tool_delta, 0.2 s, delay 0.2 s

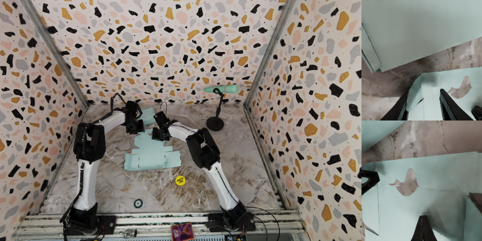R -137 843 593, -44 85 29, 90 43 11, 0. L -244 837 635, 19 95 25, 97 -23 11, 38. Camera 858, 1 75 66, 100 -1 0

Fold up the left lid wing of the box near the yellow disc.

R494507506497498500500 L504506496506500501498
